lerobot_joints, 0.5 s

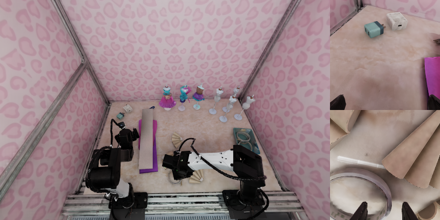R joints 71 109 71 -50 3 60, 119 15 23, 6 0 -100, 20 -98 1, 38. L joints 2 90 24 38 -13 -11, 385 358 74, 84 26 -47, 34 -94 8, 93. Camera -105 90 878, 64 1 -77, -2 -100 -2
{"right_j1.pos": 71.3, "right_j2.pos": 108.8, "right_j3.pos": 70.5, "right_j4.pos": -50.5, "right_j5.pos": 3.4, "right_j6.pos": 59.6, "right_grip.pos": 40, "left_j1.pos": 2.5, "left_j2.pos": 90.0, "left_j3.pos": 24.1, "left_j4.pos": 38.3, "left_j5.pos": -13.0, "left_j6.pos": -11.5, "left_grip.pos": 100}

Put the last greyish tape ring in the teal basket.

{"right_j1.pos": 71.1, "right_j2.pos": 108.8, "right_j3.pos": 69.3, "right_j4.pos": -49.4, "right_j5.pos": 3.4, "right_j6.pos": 59.6, "right_grip.pos": 41, "left_j1.pos": 2.5, "left_j2.pos": 90.0, "left_j3.pos": 24.1, "left_j4.pos": 38.3, "left_j5.pos": -13.0, "left_j6.pos": -11.5, "left_grip.pos": 100}
